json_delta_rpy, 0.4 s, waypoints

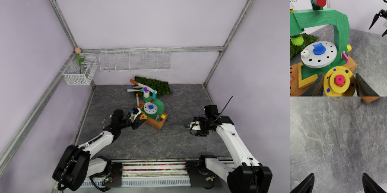R 221 -283 131, 30 18 -94, 95 -2 30, 76. L 280 72 178, 44 -85 -27, -89 -46 1, 49. Camera -113 59 888, 63 -1 -78, -2 -100 0

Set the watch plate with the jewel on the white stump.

{"right": {"position": {"x": 0.0, "y": -0.1, "z": 0.0}}, "left": {"position": {"x": 79.8, "y": 30.8, "z": 8.0}, "rotation": {"roll": -2.6, "pitch": -1.8, "yaw": -2.2}, "grip": 0.48}}
